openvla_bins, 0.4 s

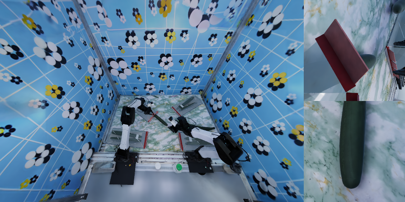R 189 244 901, -50 9 86, 67 -59 45, 60. L 13 142 977, 83 53 17, 37 -30 -88, 1. Camera 915, -4 -65 -76

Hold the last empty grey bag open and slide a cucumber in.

128 129 128 128 127 127 158 128 128 128 128 128 128 0
